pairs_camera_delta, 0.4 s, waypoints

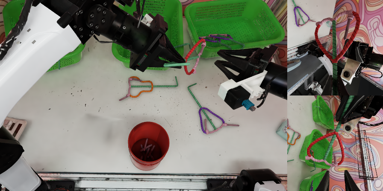R 178 -83 456, -76 -45 47, -2 -70 -71, 25. L 72 -72 431, 83 39 39, 55 -60 -58, 7. Camera 690, 3 -45 -89

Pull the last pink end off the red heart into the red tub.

R: position x=-1 y=+2 z=+3 rotation rx=-0.2 ry=-0.1 rz=+0.3 grip=+1 | L: position x=+0 y=+1 z=+2 rotation rx=-0.3 ry=-0.1 rz=+0.1 grip=-3
